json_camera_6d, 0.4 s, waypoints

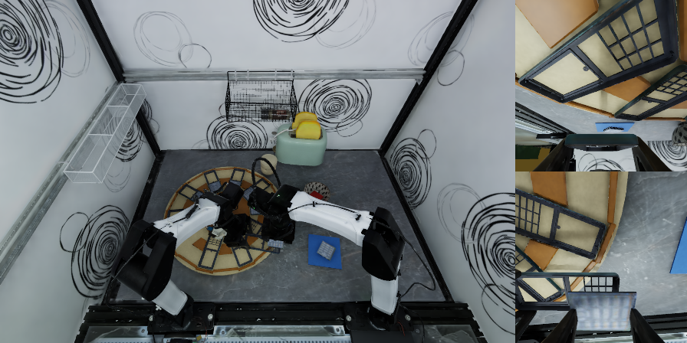R 64 230 805, -2 63 78, 99 14 -9, 51. L -35 240 836, 47 63 62, 17 -76 63, 53. Camera 885, 0 -64 -77
{"right": {"position": [0.064, 0.230, 0.805], "rotation": [0.167, -0.763, 0.625, 0.986, 0.139, -0.093], "gripper": 0.051}, "left": {"position": [-0.035, 0.240, 0.836], "rotation": [-0.869, 0.188, 0.458, 0.170, -0.755, 0.633], "gripper": 0.053}}

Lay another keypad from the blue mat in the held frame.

{"right": {"position": [0.052, 0.236, 0.814], "rotation": [0.174, -0.754, 0.634, 0.985, 0.129, -0.116], "gripper": 0.046}, "left": {"position": [-0.034, 0.239, 0.836], "rotation": [-0.868, 0.191, 0.458, 0.168, -0.756, 0.633], "gripper": 0.043}}
